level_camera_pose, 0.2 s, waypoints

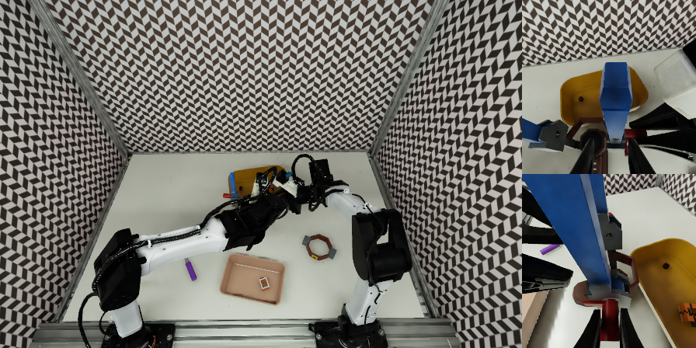R 34 735 487, -90 43 12, 16 7 98, 14. L -7 681 463, 9 46 88, 99 5 -13, 29. Camera 892, -1 77 63, 100 1 0
R509684372410543512516507598014 L498670366509546588599505487029

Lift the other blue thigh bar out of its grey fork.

R509685371410543510516511598000 L500669368514545588599500484028
